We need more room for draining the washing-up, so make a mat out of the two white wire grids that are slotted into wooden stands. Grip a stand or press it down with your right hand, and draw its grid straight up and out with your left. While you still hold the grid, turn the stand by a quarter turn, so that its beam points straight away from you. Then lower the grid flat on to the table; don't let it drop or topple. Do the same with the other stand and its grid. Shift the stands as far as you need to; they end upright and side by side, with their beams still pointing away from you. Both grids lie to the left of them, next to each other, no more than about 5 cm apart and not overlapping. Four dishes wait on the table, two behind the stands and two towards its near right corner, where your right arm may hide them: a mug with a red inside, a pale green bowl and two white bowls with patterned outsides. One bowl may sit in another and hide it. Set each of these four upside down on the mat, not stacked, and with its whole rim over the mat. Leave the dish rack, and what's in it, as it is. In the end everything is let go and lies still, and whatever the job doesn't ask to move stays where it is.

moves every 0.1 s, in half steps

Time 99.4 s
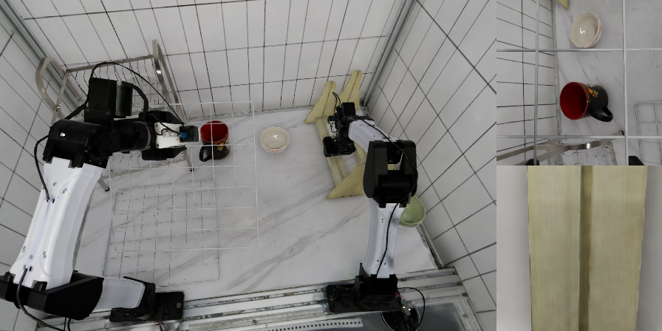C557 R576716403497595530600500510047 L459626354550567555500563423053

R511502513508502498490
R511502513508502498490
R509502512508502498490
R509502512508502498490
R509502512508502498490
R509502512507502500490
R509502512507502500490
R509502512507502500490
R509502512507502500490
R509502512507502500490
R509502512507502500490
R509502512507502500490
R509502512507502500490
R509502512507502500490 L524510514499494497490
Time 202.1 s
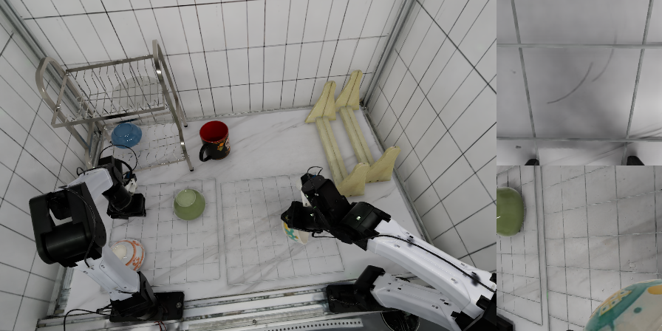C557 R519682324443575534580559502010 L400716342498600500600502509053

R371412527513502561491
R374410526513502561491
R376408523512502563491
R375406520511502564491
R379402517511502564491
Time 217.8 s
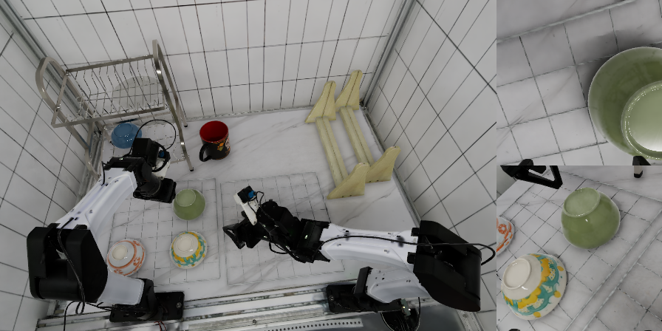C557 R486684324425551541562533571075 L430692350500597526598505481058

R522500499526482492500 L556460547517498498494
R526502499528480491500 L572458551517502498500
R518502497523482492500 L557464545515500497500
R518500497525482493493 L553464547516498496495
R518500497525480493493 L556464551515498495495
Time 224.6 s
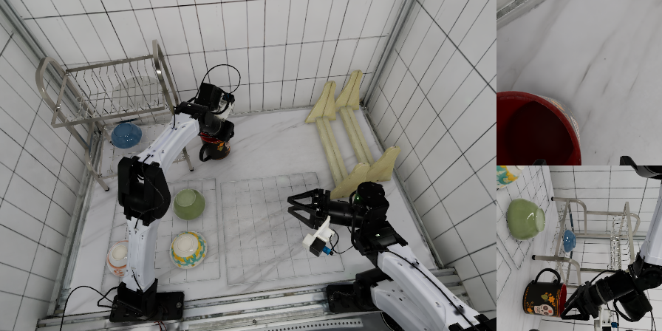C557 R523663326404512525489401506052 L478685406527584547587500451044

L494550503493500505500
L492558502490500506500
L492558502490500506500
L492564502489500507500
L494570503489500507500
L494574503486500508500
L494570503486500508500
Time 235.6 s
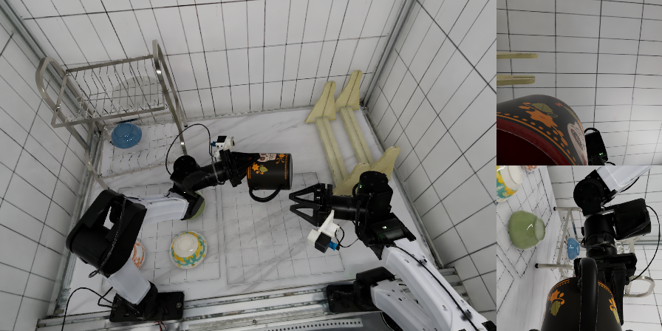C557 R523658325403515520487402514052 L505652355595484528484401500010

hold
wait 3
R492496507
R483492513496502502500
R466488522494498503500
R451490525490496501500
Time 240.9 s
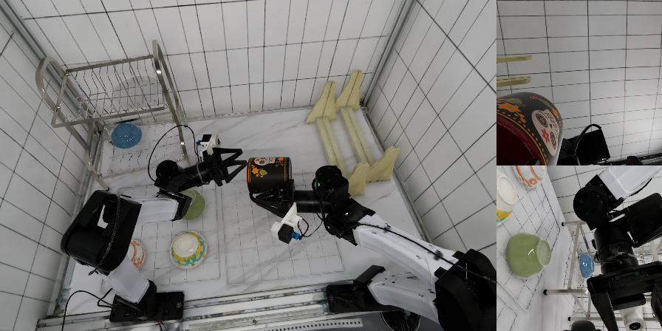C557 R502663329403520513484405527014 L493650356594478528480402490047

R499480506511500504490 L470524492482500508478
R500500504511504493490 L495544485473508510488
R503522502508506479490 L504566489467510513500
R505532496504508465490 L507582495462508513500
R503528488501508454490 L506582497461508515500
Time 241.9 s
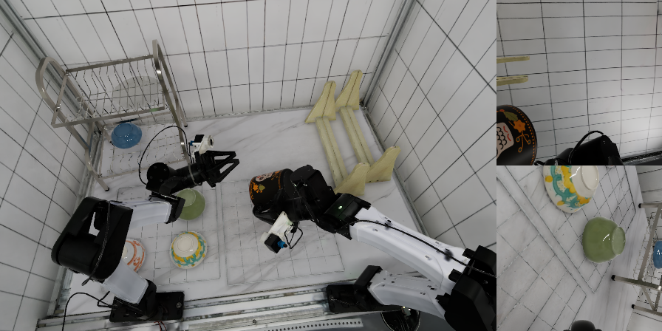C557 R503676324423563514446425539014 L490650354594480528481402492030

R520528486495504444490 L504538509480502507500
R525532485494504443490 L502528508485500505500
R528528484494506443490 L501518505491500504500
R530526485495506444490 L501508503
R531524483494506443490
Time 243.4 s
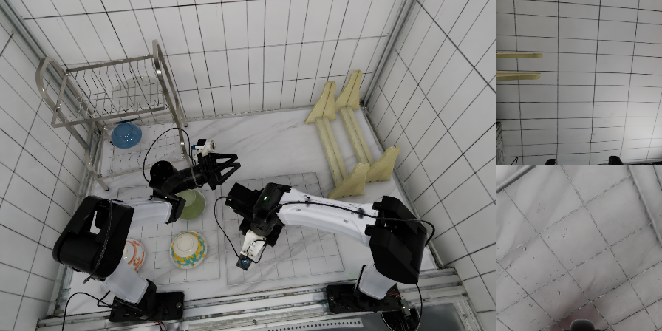C557 R501697315485599500411487544014 L490654354595485529484401501030

R552540493503508471490
R556544491501508470490
R557542489501508470490
R554538490500508472490
R555538488498506471490
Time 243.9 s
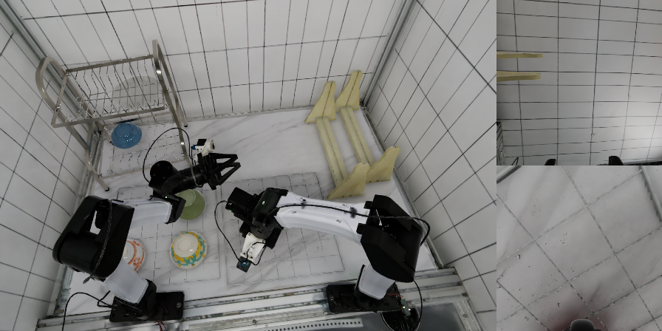C557 R501702315486599500411487545014 L490654354595485529484401500030

R555536488498506471490
R557534489500506472490
R558534488499506469490
R561534487499506469490
R560532484497506470490
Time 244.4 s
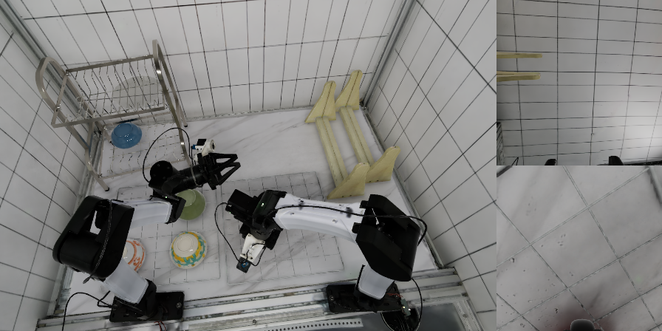C557 R501705316486599502411487544014 L490654354595485528484401500030

R561532482497506470490
R562532481495506469490
R561532478492506470490
R562530476492506470490
R562530476492506470490
R562530476492506470490
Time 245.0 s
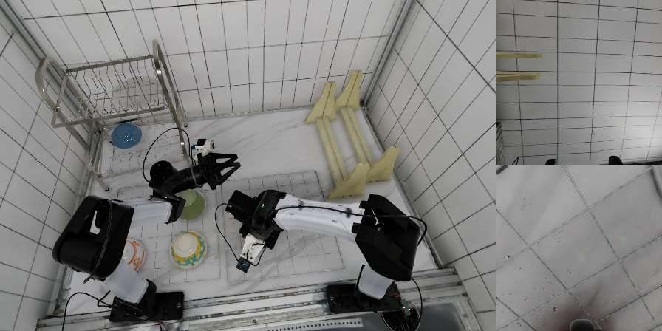C557 R501705317487599504411486544014 L490654354595485528484401500030

R561530475490506469490
R559528474489506471490
R554526476489506475490
R549522475488506477490
R543518474488504481490
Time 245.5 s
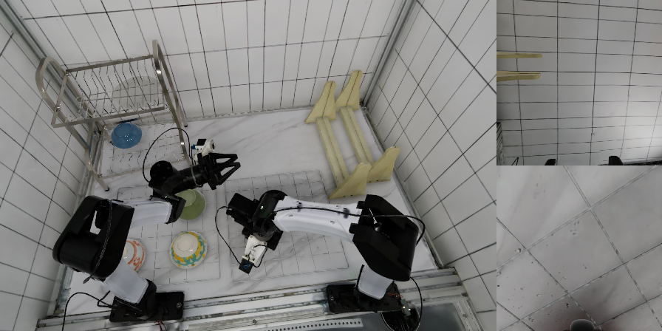C557 R505707317493600507411491545014 L490654354595485528484401500030

R533514475486504485490
R525510477487502490490
R516506481490502494490
R504504486491500499490
R496500491494500503490
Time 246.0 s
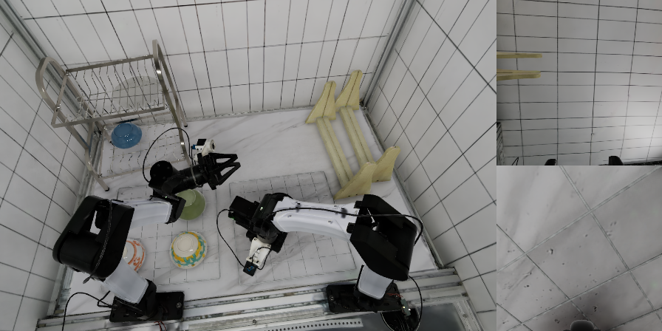C557 R509709315500600504412498547014 L490654354595485528484401500030

R496500491494500503490
R494500490494500503490
R494500490494500503490
R496500491494500503490
R496500491494500503490
R496500491494500503490
R494500490494500503490
R496500491494500503490
R496500491494500503490
R496500491494500503490 L492522502497494512500
R494500490494500503490 L484544504496490528500
R496500491494500503514 L467542497500484539500
R496500491494500503509 L452534491504480544500
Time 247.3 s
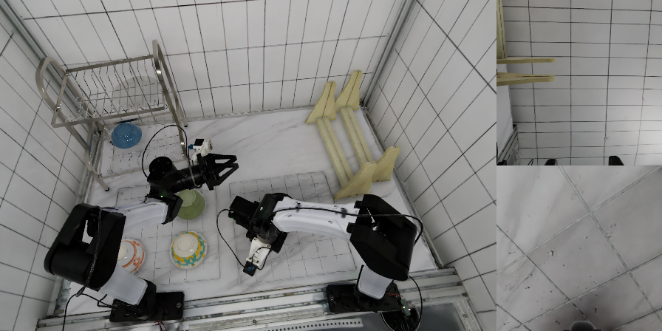C557 R509709314500600500412500547019 L488655355595494532494400497030

R496500491495498501525 L440532484507478548500
R496492511506498501516 L438544483505476551500
R505470512509498496516 L435552481501476554500
R514452508509498492507 L433550480501476554500
R509424508508498493500 L430540478503478555500
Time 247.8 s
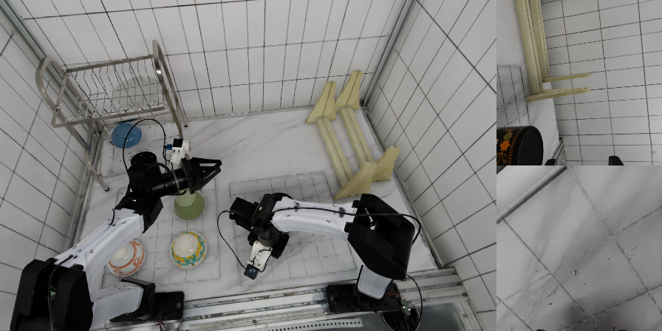C557 R511709310503600493412506548045 L477655351588515546523403487030

R502400513511498497500 L429530475506478554500
R488386516515506506500 L428526472505480556500
R479384516517512510500 L426526468505480556500
R487416511514510508500 L445528475499486541500
R475444507512520507500 L442528473498486543500
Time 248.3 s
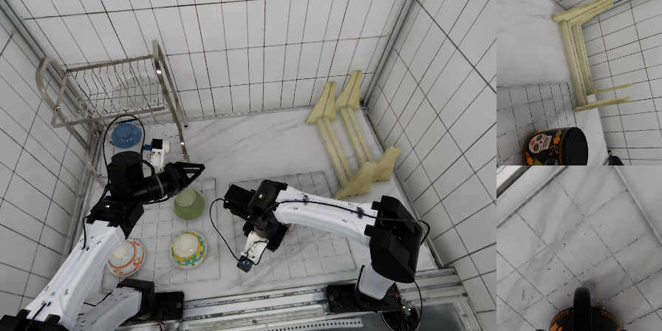C557 R507693311499600495415502553045 L465654347575533557550415483030

R465464505508532507500 L436524470499484546500
R446474513508542509509 L423510465505482551500
R433488519507548511509 L419500460508482553500
R438508531505552507512 L416504458506482554500
R439516541505554507508 L417510456503482555500
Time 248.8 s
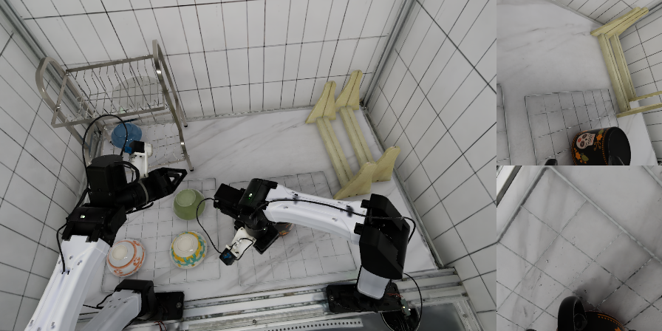C557 R500693311498600494431503573058 L452651342557546568573434484030

R442518556508556509512 L417508456501482554500
R446520566510556510508 L419502455502482552500
R454522575512558512508 L432496463503484543500
R456522579512558512505 L444496470501486533500
R458522580513558510500 L462506478497490521500
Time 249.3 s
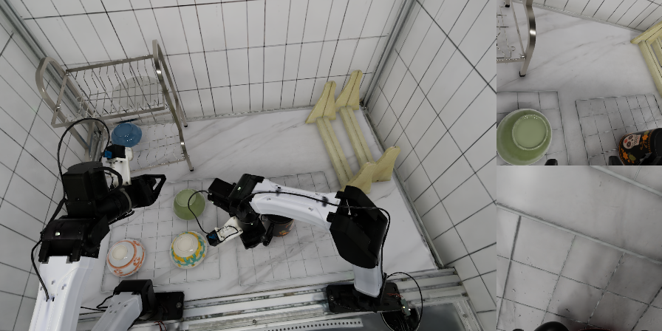C557 R495700319497600493460505592071 L441647337537553576589456488030

R456522579513556510500 L477512484495494513500
R457522574513548510500 L488512488495496509500
R460524572515540511500 L492510491495498504500
R467526557515526511500 L493508492
R472530544516514509500 L495506493
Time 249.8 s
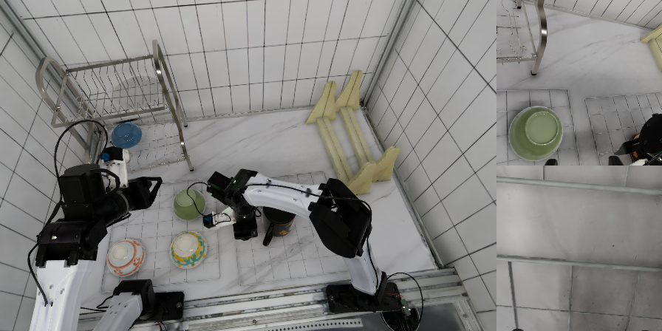C557 R492708327495600495485504599072 L439648336534555576591459489030

R476530533514506508500 L497504494
R485532526513502505500 L496502495
R489526523511502504500
R489522523511500504500
R486518524513500505500
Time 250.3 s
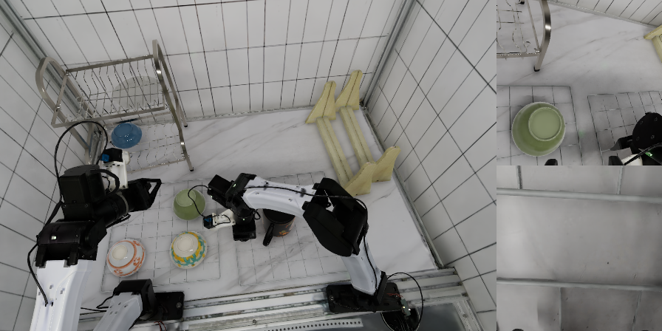C557 R491713328494600495487504599072 L438649335533557575591460491030

R487516522511500504500
R490518522511500502500
R490518522511500502500
R492516521511500502500
R493514519511500502500
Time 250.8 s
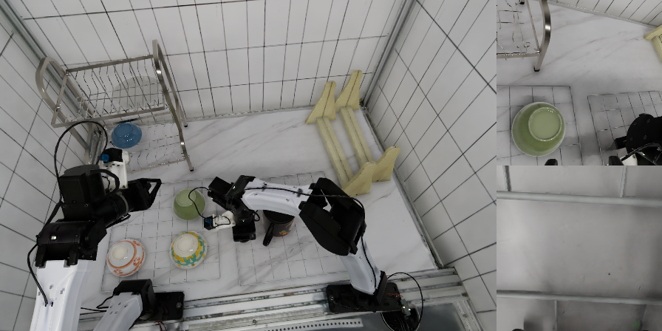C557 R491716328494600495487504599072 L438649335533557575591460491030

R493514519511500502500
R496514519511500502500
R496514519511500502500
R497514517509500501500
R497514517509500501500
R497514517509500501500
R496512519511500502500
R497514517509500501500
R497514517509500501500
R497512517511500502500
R497514517509498501500
R497514517509500501500
R497512517509498501500
R497514517509498501500
R498508515509498501500
R502502513508498498500
R501496514509498501500
R497490517511498502500
R494490522511498502508
R492490525511498502508
R491494527511498504505
R488498528511500504500
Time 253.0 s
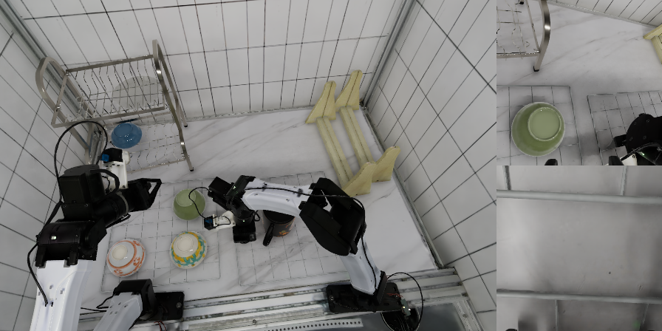C557 R491716328494600495487504599079 L438649335533557575591459490030

R491502527511500504500
R489506526511498504500
R490508524511498502500
R493510524511498502500
R494508522511498502500
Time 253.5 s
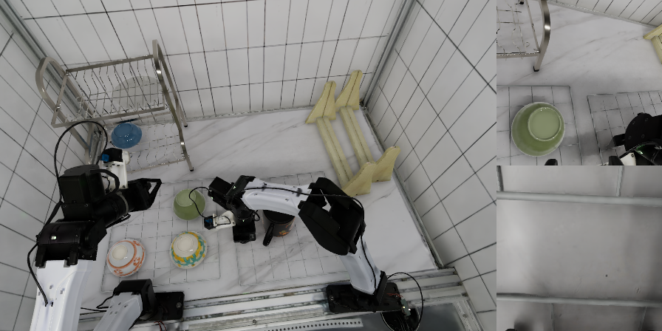C557 R491716328494600495488504599079 L438649335533557575591459490030

R493504524511498502500
R493504524511498502500
R491504523511498502500
R491504523511498502500
R493504524511498502500
R494504522511498502500
R496504519509498501500
R499504513506500501500
R500502507
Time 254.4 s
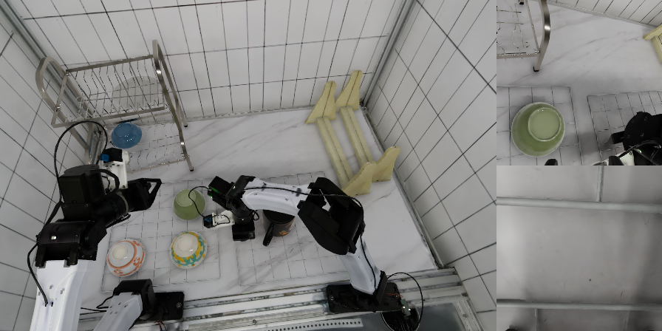C557 R490717331493600499487500599079 L438649335533557575591459490030

hold
hold
hold
R502502501500500500460
R502502501500500500460
R502502501501500498460
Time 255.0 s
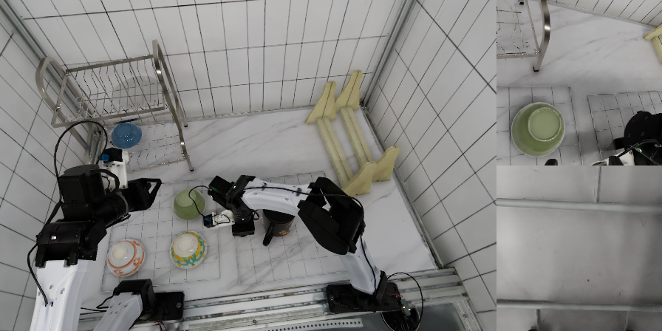C557 R490717331493600499487500599053 L438649335533557575591459490030

R502502501501500498460
R502502501501500498460
R502502501501500498460
R503500499
R503500499
R501498498499502497490
R498496499
R489496498
R479494497501504498490
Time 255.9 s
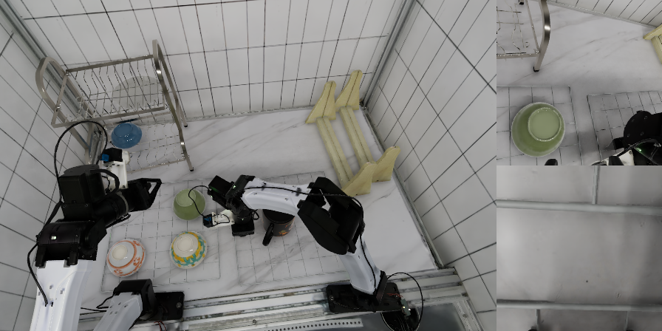C557 R490717331493600499487500599053 L438649335533557575591459490030

R472494496
R472494496
R476494490
R474494489
R474494489
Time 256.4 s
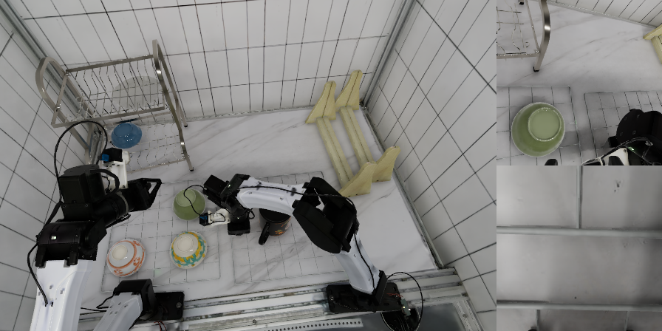C557 R487717332494600499489500599053 L438649335533557575591459490030

R472494488
R472494488
R475494488
R478494487
R482494487
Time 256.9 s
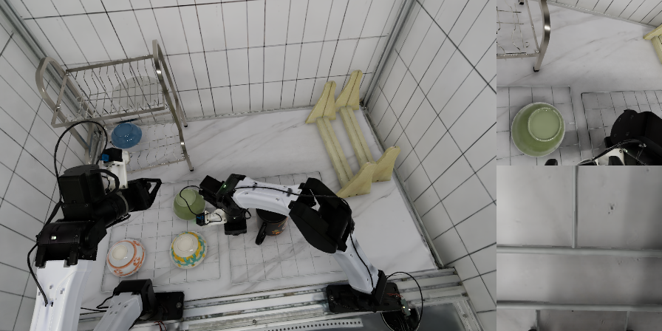C557 R485717332495600500489500599053 L438649335533557575591459490030

R484494488
R484494488
R484494488
R485494489
R489494491
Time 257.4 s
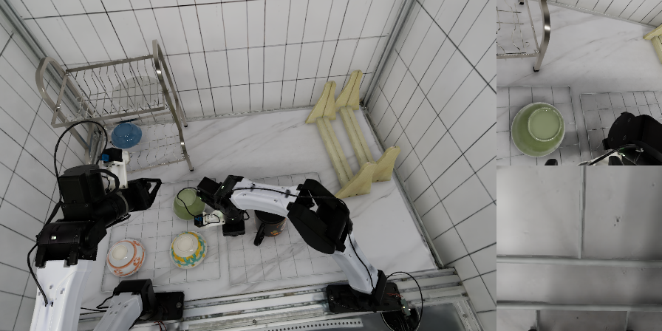C557 R483717331495600500489500599053 L438649335533557575591459490030

R494494494
R497496498
R499496502
R499496502
R499496502
R499496502
R499496502
R499496502
R499496502
R497496501
R499496502
R497496501
R497496501
R499496502
R500496500
R506496497498502499515
R512496491496502495515
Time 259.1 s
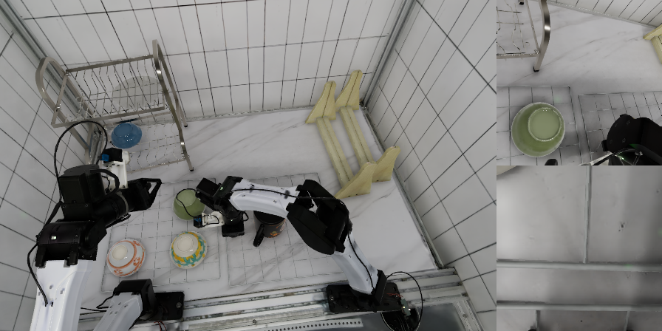C557 R483717331495600500490500599060 L438649335533557575591459490030

R515472490496502495517
R512446491496498495500
R514420487496496495500
R515400486496496495500
R520388477496496495500
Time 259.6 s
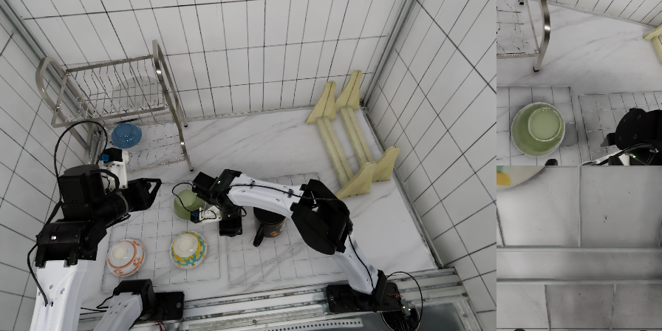C557 R482708331496600499492501600070 L438649335533557575591459490030

R523378469498496496500
R517376466498494499500
R511378465500492500500
R509404468500492500500
R512428472500494500500
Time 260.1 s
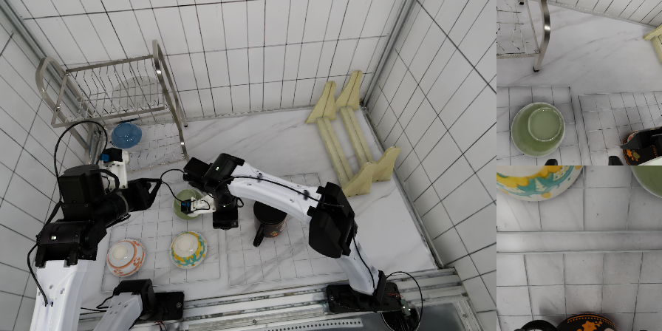C557 R480688329492600501492499600070 L438649335533557575591459490030

R519458476499494497500
R517472482499494497500
R515478486499494497500
R512476488500494500500
R510476490502492501500
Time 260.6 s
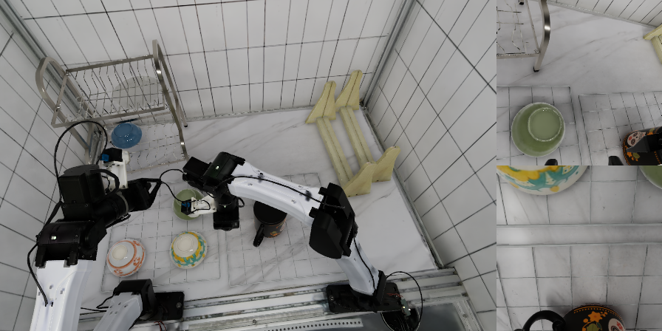C557 R481686327494600500493500600070 L438649335533557575591459490030

R509478489502492501500
R508480491502492501500
R507486492500494500500
R506496497
R503504499
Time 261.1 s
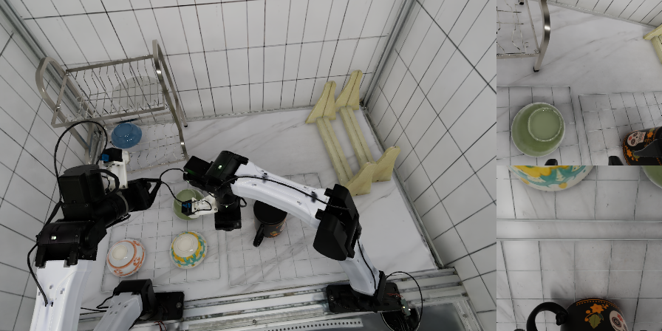C557 R482683326493600500490499600070 L438649335533557575591459490030

R502504501
R499504502
R499504502
R499504502
R499504502
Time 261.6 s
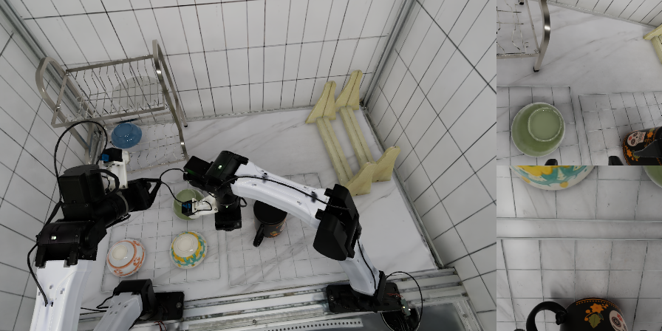C557 R482683326493600500490499599070 L438649335533557575591459490030

R499504502
R499504502
R499504502
hold
hold
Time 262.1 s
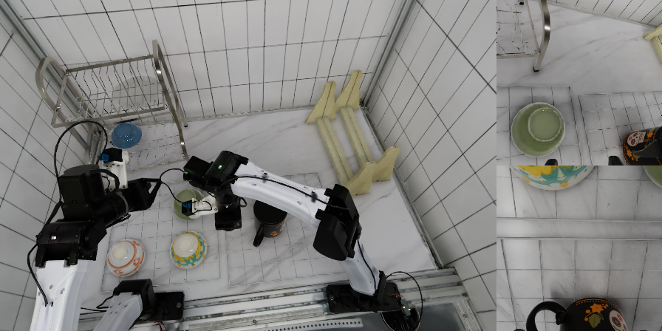C557 R482683326493600500490499599070 L438649335533557575591459490030

R499504502
hold
hold
hold
hold
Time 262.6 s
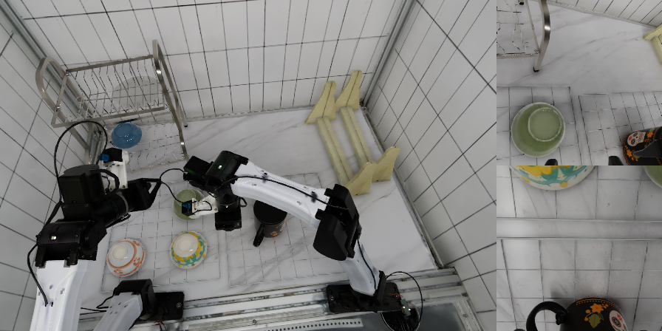C557 R482683326493600500490499599070 L438649335533557575591459490030

done
